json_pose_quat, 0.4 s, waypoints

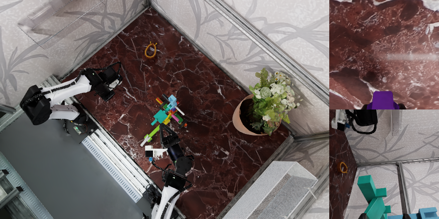R 256 -60 278, 30 96 -1, 11 -2 99, 32. L 188 291 47, 0 1 -100, 1 -100 -1, 26. Camera 179 -152 1166, 15 15 -98, 71 -70 0
{"right": {"position": [0.256, -0.060, 0.278], "rotation": [0.067, 0.144, 0.697, 0.699], "gripper": 0.032}, "left": {"position": [0.188, 0.291, 0.047], "rotation": [0.003, -1.000, -0.003, 0.000], "gripper": 0.026}}

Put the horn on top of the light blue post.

{"left": {"position": [0.217, 0.165, 0.048], "rotation": [-0.001, -0.977, -0.213, 0.003], "gripper": 0.000}}
